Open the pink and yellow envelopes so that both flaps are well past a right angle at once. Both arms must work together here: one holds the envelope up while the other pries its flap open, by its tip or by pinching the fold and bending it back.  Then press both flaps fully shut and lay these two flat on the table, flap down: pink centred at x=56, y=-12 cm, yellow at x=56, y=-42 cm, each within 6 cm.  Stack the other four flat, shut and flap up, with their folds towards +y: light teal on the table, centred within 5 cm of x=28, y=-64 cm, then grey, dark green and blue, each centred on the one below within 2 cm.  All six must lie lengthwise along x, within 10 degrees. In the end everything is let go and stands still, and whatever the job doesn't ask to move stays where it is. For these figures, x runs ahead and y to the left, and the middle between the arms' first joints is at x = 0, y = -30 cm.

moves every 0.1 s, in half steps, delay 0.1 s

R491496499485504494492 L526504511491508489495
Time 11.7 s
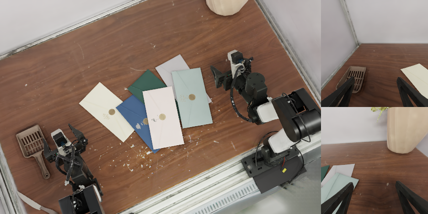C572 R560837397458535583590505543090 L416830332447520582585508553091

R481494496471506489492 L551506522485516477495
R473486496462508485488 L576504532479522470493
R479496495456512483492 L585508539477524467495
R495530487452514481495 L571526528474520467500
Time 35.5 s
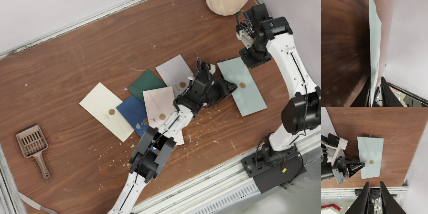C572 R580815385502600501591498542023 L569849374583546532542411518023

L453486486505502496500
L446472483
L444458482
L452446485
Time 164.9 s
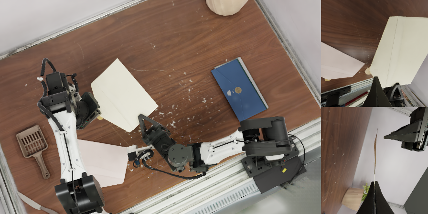C572 R486809340440508580469406487001 L454810343542589520569455556000

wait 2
R503506502491500509499 L490484497503500495500
R505512503484502518499 L479468492506498492500
R505520503477504528499 L472468485509498487500
R507526505473504535499 L466470483513496482500
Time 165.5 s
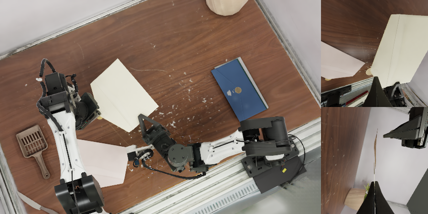C572 R486809340440509580475403492001 L452809342543588521568453556000

R508532503469504540499 L473478483516498482500
R508530503466506544499 L484490481515500479500
R506524502465506549499 L492500487515502476500
R504522501465506549499 L496502495517502476500
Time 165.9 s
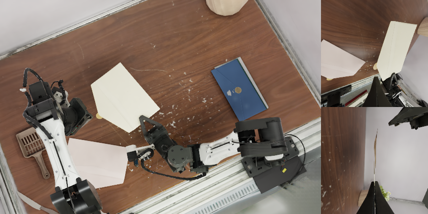C572 R487814340441510580493401507001 L448807338550583526563445555000

R503522500465506549499 L498504503521500478500
R502522497464506550499 L500504507522500479500
R501522496464506550499 L502500511522500479500
R499522494464506550499 L501498516523498482500
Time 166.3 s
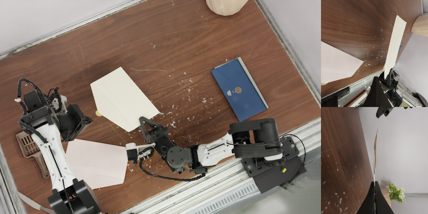C572 R486818340441510580515404523001 L448810337557576531557436552000

R499522494464506550499 L504498518520498482500
R497520493464506550499 L509498519520498482500
R497516490469506547499 L519498528517498487500
R495512489471506543499 L527500534514498490500
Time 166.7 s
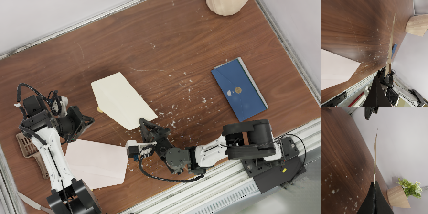C572 R486822340441511580535414537001 L449812338562570535552429548000

R495506489477504535499 L537492544510498493500
R497498490481504530499 L550486550507498493500
R497490493486502522499 L548476549506496495514
R497490493491502516499 L542472547505494493508
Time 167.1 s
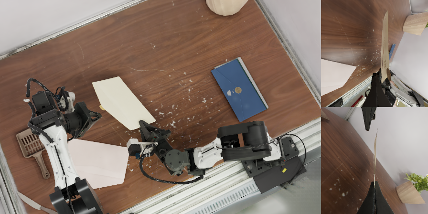C572 R486824339442511580547423544001 L456813343563569536552428545002

R496490495495500511499 L528484540503494495527
R496490495497500508499 L517498534505492496520
R496490495498500506499 L514512532505494496525
R496490495 L515526528504494498512
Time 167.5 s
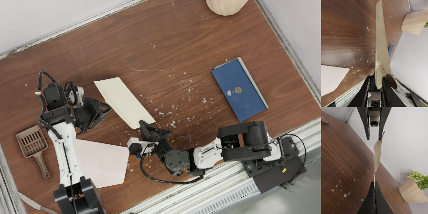C572 R486824339442511580549425545001 L462813347564568537551427546037

R496490495 L520530527502496497507
R498492496 L519528528
R500494497 L513522529
R500496500 L510522527
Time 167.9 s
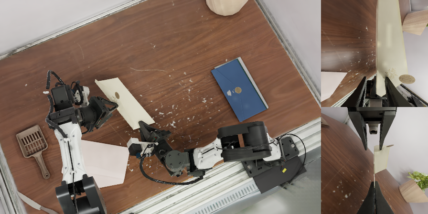C572 R485824338441510580550426546001 L466817348564567537551426545041

L507522525
L506522522
L506524522
L508526520
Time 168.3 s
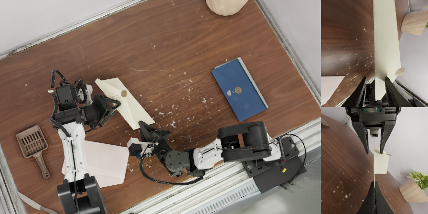C572 R485823338441510580550426546001 L467818350564566539551426544041

L506528519
L503524517497496498479
L498522513497496498479
L496522512497496498488
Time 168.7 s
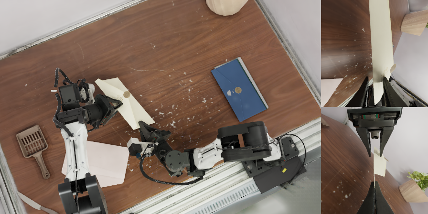C572 R485823338441510580550426546001 L468819351564566539551425543021

L497520510494496498500
L497518510496496499500
L496516509
L497508508498498499479
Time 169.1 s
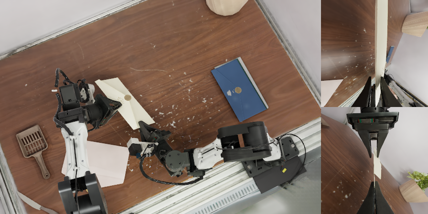C572 R485823338441510580550426546001 L468821352564567539550426546020

L499504504500500500479
R502496501 L497504500497500500493
hold
hold
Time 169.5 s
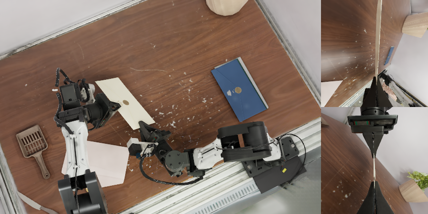C572 R485824338442510580550426546001 L468821352564566539549426546002

R500496500
R498496499
R500496500
hold
hold
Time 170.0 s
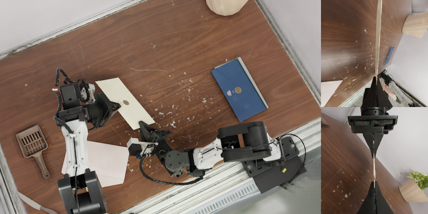C572 R485824338442510581550426546001 L468821352564567538549426546002

hold
hold
hold
hold
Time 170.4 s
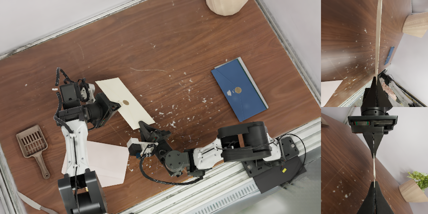C572 R485824338441510580550426546001 L468821352564567538549426546002

R500498497 L502500501502500501523
R499498494 L504500501503502500523
R500498497 L485478490503500500520
R501504496 L468456480503500500505
R501508496 L469452478
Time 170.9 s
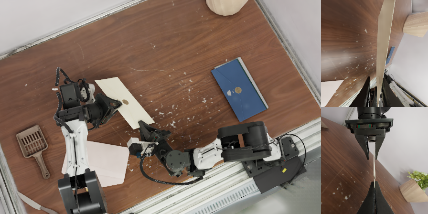C572 R485822338441509580552428546001 L467821351563568537550427546027

R501508496488500513499 L464450467511502495505
R501510496473502530499 L471456452517506493505
R500510497449506564499 L480464446525508489506
R501510498428510591499 L488472445531510488500
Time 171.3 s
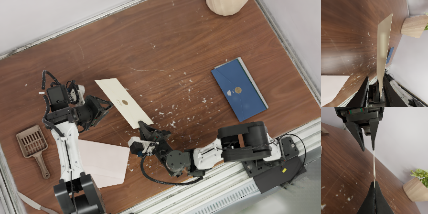C572 R485822338441509580565446554001 L458816346563565542550424542034

R501510498414512610499 L505478462525510489500
R501510498405514619499 L513476482521510491500
R503512500402514624499 L512474497517506493500
R503512500400514625499 L512474497515504493500
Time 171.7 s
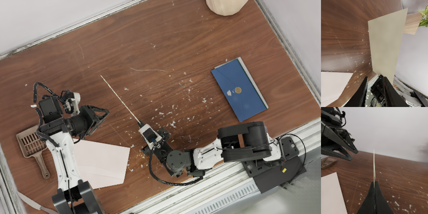C572 R485822338441509580581507559001 L458816343566561544549421536035

R503512500415512609499 L511478495512502494500
R503512500428510591499 L510478493509502494500
R510506527445514564499 L508480496508502496500
R520500554455516542499 L504486498
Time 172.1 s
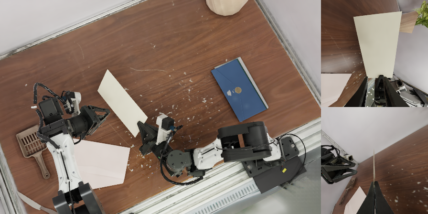C572 R485821338440509580564566540001 L459814343567558546549419532035

R524498566464516523499 L501496498
R528502581468516514499
R528520581468514507499
R524536573471512499499
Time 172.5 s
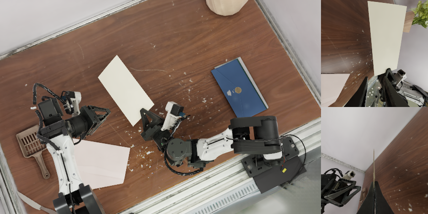C572 R490815352447512584551584519001 L459813343568557546548418531035

R523540575471512499499
R521536577470512501499
R519530573470510503499
R521528577468510504499
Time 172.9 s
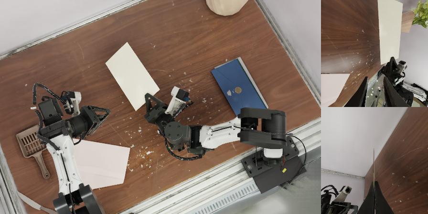C572 R493816363453519586546589506001 L459813343568557546548418531035

R521528577468510504499
R520530571469510502499
R522534572468510504499
R525536572465510504499
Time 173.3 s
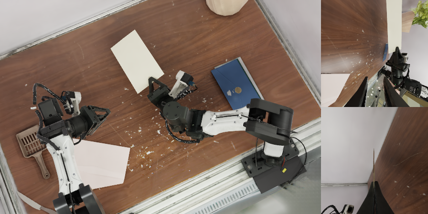C572 R496815376457526586538592491001 L459813343568557546548418531035

R524534569468510504499
R525534572467512506499
R525536572465512507499
R523538568467510506499
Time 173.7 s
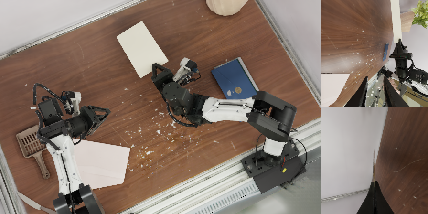C572 R500815391461534585525593475001 L459813343568557546548418531035

R526550570463512503499
R524566569460512504499
R521574560463510500499
R515594538470504493499
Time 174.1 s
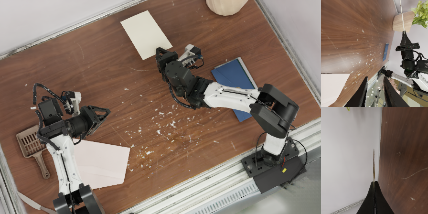C572 R503814403463539584514592463001 L459813343568557546548418531035

R508606513477500488499
R503600500483498486499
R504588498488498486499
R505568496489498487499
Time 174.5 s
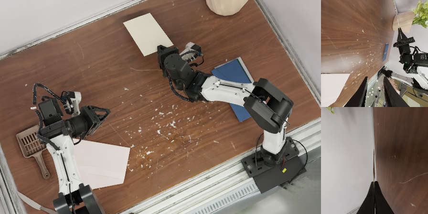C572 R503822405463544582514589458001 L459813343568557546548418531035

R508560496491500489499
R511556495491500489499
R511556495490500486499
R513566495490500486514
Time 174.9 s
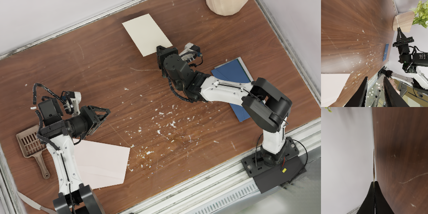C572 R502822405462544582513590458002 L459814343568557546548418531035

R514572490490500486507
R517594480490500486511
R520604472494500488500
R518590478494500491505
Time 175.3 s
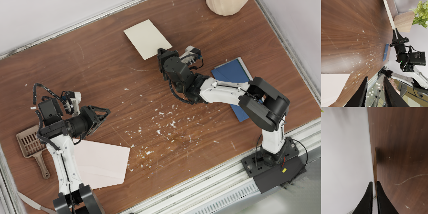C572 R504830403464547581516588456014 L459814343568557546548418531035

R515586472496500492510
R513576468498500496510
R514570463500502497505
R520568462499502494500
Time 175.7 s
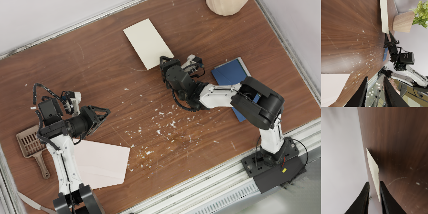C572 R506841398463549579517587454023 L459814343568557546548418531035

R521552464499504494500
R523538465501504496500
R527518458501506496500
R531500453499506494500
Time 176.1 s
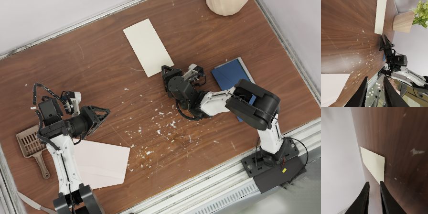C572 R508846392462549579517587454023 L459814343568557546548418531035

R529492467499506494500
R525470476502506497500
R526472481502506494500
R530484475498506489500
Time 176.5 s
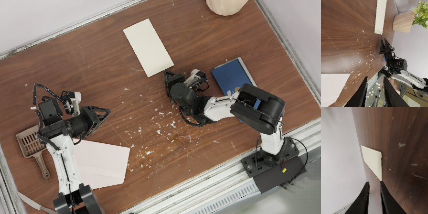C572 R509841388461547580515588455023 L459814343568557546548418531035

R529492474497504488500
R528498478497504488500
R527508483495506487500
R528508485496506485500
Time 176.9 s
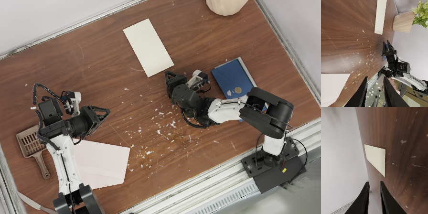C572 R510837385461547579514588455023 L459814343568557546548418531035

R525506486498504486500
R525500486498504489500
R524498487498504489500
R523506489498504489500
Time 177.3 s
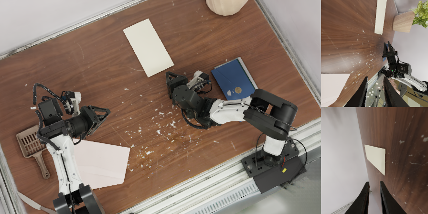C572 R511835384461547580514588455023 L459814343568557546548418531035

R521512491497504488500
R522516494498504486500
R520516492498504486500
R519514494498504489500
